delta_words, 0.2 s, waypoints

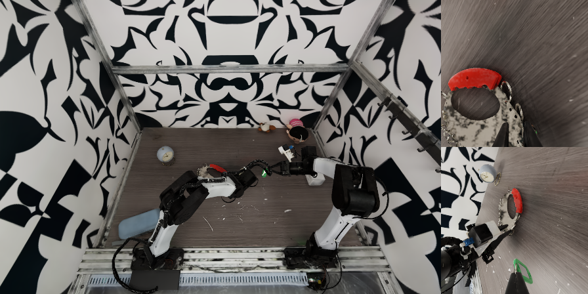R 248 769 481, -90 38 21, 43 82 37, 1. L 44 854 452, -14 78 61, 66 54 -53, 12. Camera 885, 0 78 62, 100 -1 0

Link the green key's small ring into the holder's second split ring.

R left 1 up 1 tipaway 0 close 1 L right 5 down 1 tipright 1 close 1
